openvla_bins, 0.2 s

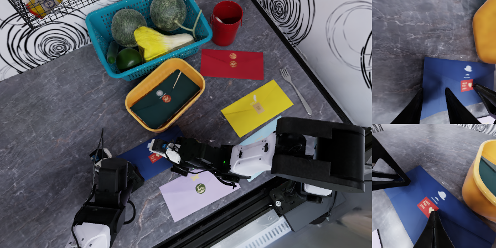R -72 92 732, -79 -2 61, 25 -92 29, 0. L -170 142 710, -2 -22 97, 79 -60 -12, 42. Camera 743, 0 -30 -96

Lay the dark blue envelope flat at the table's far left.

128 128 128 128 128 128 0 131 126 123 131 127 116 116
